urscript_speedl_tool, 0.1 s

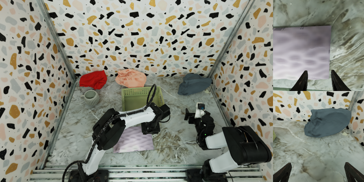R 378 770 489, 8 25 97, 100 -7 -7, 94. L 83 821 360, -4 100 2, 100 4 7, 41. Camera 881, 1 77 64, 100 -1 0

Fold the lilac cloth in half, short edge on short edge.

speedl(in_tool([0.000, 0.000, 0.000, 0.00, 0.00, 0.00]), a=5) # right
rq_move(0) # right
speedl(in_tool([0.000, 0.000, 0.000, 0.01, 0.03, -0.01]), a=5) # left
rq_move(145) # left
